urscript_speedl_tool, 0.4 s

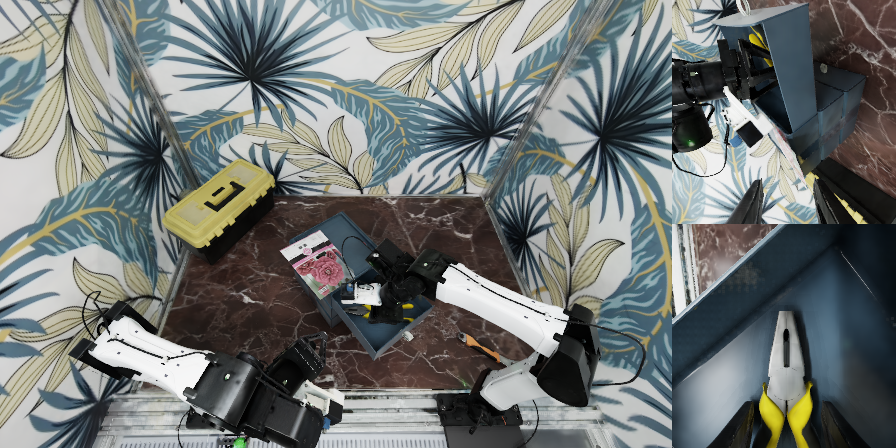R 99 723 309, -34 94 4, 5 -3 100, 51. L -32 614 195, 46 49 74, -57 80 -17, 34. Camera 894, 1 78 63, 100 -1 0

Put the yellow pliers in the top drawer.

speedl(in_tool([0.018, 0.002, -0.088, 0.00, 0.01, 0.01]), a=5) # right
rq_move(108) # right
speedl(in_tool([0.000, 0.000, 0.000, 0.00, 0.00, 0.00]), a=5) # left
rq_move(159) # left
